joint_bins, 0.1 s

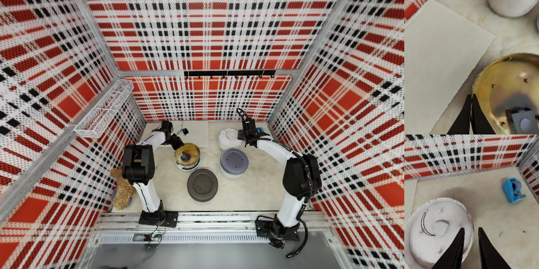R joints 20 113 86 -21 17 18, 514 -177 141, 71 -7 -71, -10 -99 0, 24. L joints 3 110 78 -36 27 50, 436 250 83, 34 -43 -83, -79 -62 0, 4. Camera -49 62 796, 64 6 -77, 8 -100 -1

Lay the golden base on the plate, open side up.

128 128 127 129 128 128 65 128 128 127 129 128 128 0
